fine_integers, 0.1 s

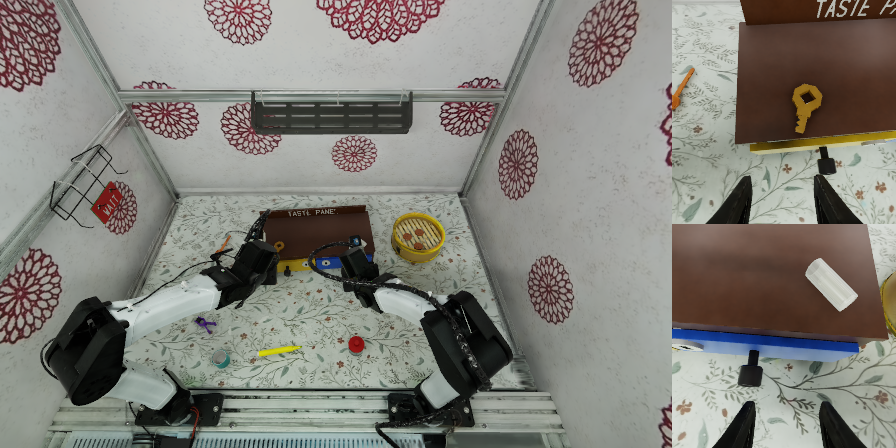R 350 -138 89, 70 7 -71, 15 -99 4, 44. L 344 128 133, 72 -1 -69, -1 -100 1, 44. Camera -139 -87 894, 64 1 -77, 0 -100 -1
34961,-13821,8863,-28830,-2400,-11806,4357,34369,12765,13255,28809,-165,12273,4434

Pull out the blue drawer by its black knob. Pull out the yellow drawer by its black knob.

34676,-11455,8628,-28850,-2761,-10658,4344,33893,10393,11418,29207,-259,11511,4386
